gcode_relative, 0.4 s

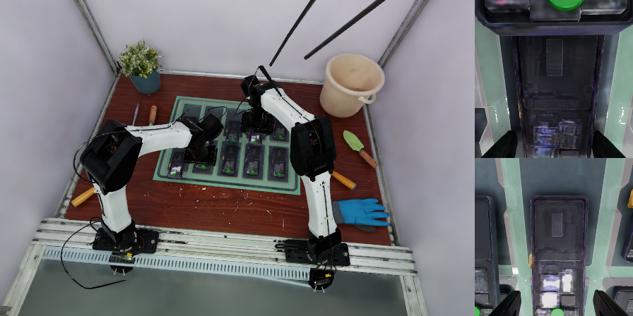R 415 -98 61, 9 0 -100, -4 -100 0, 63. L 302 95 19, 17 -1 -99, -5 -100 0, 64. Camera -147 -45 872, 48 1 -88, 6 -100 2

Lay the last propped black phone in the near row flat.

T1 G91 G1 X0.0 Y0.0 Z0.0 A0.0 B0.0 C0.0 S62.3
T2 G91 G1 X-13.1 Y4.8 Z41.1 A-2.6 B-0.8 C-0.6 S62.6
